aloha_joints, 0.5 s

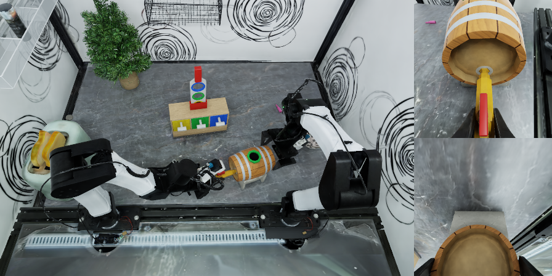R joints 2 77 54 -73 -20 72, 185 -241 107, -10 32 -94, -95 -32 -1, 91. L joints -73 93 24 40 -1 -1, 125 -68 67, 30 -81 -51, -94 -35 1, 18. Camera -199 -8 881, 51 -2 -86, -2 -100 1
[-1.270, 1.622, 0.411, 0.694, -0.026, -0.009, 0.19, 0.041, 1.341, 0.946, -1.271, -0.350, 1.263, 0.96]

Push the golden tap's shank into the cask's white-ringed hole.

[-1.268, 1.705, 0.511, 0.673, -0.022, -0.009, 0.00, 0.041, 1.347, 0.942, -1.269, -0.352, 1.262, 0.53]
